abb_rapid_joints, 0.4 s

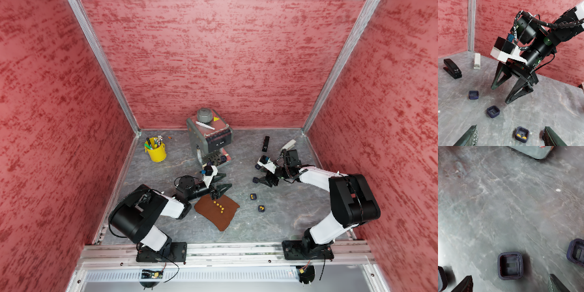R joints 8 93 45 -11 -37 -45, 329 -156 73, 32 64 -70, 90 -44 2, 57. L joints -31 88 16 70 37 -10, 247 34 173, 37 -93 -3, -91 -37 18, 53. Camera -139 79 870, 64 -2 -77, -2 -100 1
T_ROB_R: MoveAbsJ [8.3,92.7,45.2,-11.3,-36.6,-45.1], vmax, fine, tool0;
T_ROB_R: g_MoveTo 56.7;
T_ROB_L: MoveAbsJ [-30.9,88.1,16.2,70.5,36.8,-10.0], vmax, fine, tool0;
T_ROB_L: g_MoveTo 53.3;

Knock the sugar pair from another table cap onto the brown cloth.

T_ROB_R: MoveAbsJ [33.9,73.0,23.8,3.9,2.5,4.5], vmax, fine, tool0;
T_ROB_R: g_MoveTo 57.5;
T_ROB_L: g_MoveTo 54.0;
